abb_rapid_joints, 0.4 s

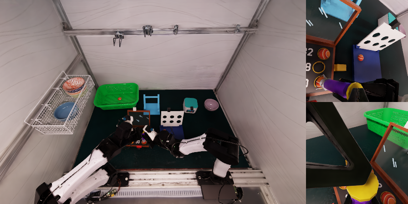R joints 63 102 41 46 4 1, 227 117 134, 49 83 -28, 86 -51 0, 20. L joints -38 46 34 -24 0 -49, 225 129 190, 64 -51 -58, -5 -78 63, 0. Camera -129 57 874, 65 0 -76, -1 -100 -1
T_ROB_R: MoveAbsJ [63.3,102.5,40.8,45.8,3.5,0.9], vmax, fine, tool0;
T_ROB_R: g_MoveTo 20.4;
T_ROB_L: MoveAbsJ [-37.8,46.2,34.1,-23.6,0.5,-49.5], vmax, fine, tool0;
T_ROB_L: g_MoveTo 0.0;

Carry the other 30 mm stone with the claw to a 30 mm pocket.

T_ROB_R: MoveAbsJ [62.9,99.4,41.3,43.8,2.8,0.9], vmax, fine, tool0;
T_ROB_R: g_MoveTo 0.0;
T_ROB_L: MoveAbsJ [-38.4,46.3,36.4,-25.1,0.1,-49.9], vmax, fine, tool0;
